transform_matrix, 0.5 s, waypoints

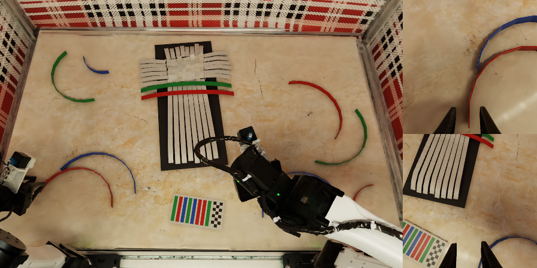R 217 -104 158, 58 18 -80, 32 -95 2, 30. L 212 439 46, 56 -31 -76, -49 -87 -1, 26. Camera -2 8 859, 40 -1 -92, -1 -100 1
right matrix: 0.749 0.325 0.577 0.217 0.271 -0.946 0.180 -0.104 0.604 0.022 -0.797 0.158; gripper: 0.030
left matrix: 0.663 -0.493 0.564 0.212 -0.381 -0.870 -0.312 0.439 0.644 -0.008 -0.765 0.046; gripper: 0.026

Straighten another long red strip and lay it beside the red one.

right matrix: 0.735 0.312 0.602 0.220 0.251 -0.950 0.186 -0.105 0.630 0.015 -0.777 0.168; gripper: 0.031
left matrix: 0.671 -0.492 0.554 0.209 -0.375 -0.870 -0.320 0.436 0.640 0.007 -0.768 0.044
